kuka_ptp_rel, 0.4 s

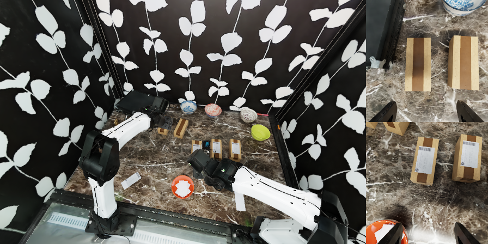R joints 58 82 61 -45 26 44, 237 -71 144, 57 7 -82, 12 -99 0, 60. L joints -21 111 90 -35 -7 -7, 477 148 131, 56 -9 -83, -18 -98 -2, 74. Camera -61 19 797, 64 2 -77, 7 -100 3

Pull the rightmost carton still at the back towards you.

R: PTP_REL {A1 10.54, A2 5.47, A3 -1.91, A4 6.28, A5 11.02, A6 7.01}
R: GRIP(60.3)
L: PTP_REL {A1 -2.34, A2 8.93, A3 10.51, A4 -2.71, A5 -0.41, A6 -1.64}
L: GRIP(75.0)
